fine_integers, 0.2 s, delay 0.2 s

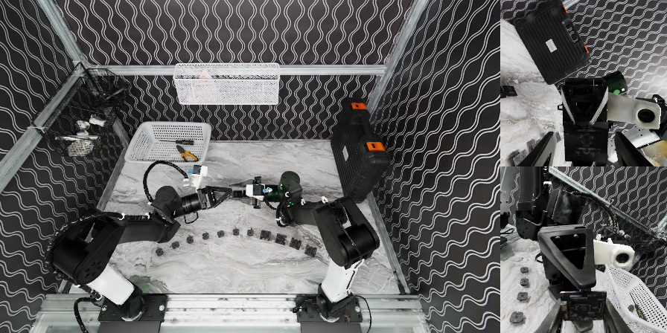R 298 -4 223, 0 100 6, 88 -3 47, 37. L 296 13 226, 30 -95 9, -48 -7 88, 56. Camera -125 -62 879, 63 0 -78, 0 -100 0
29837,-414,22336,-9040,-15075,-15977,3679,29602,1272,22605,15071,-1443,6413,5612

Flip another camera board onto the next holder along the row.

29755,-2646,22149,-10021,-15147,-15624,3138,29596,2070,22604,15071,-1443,6413,5740
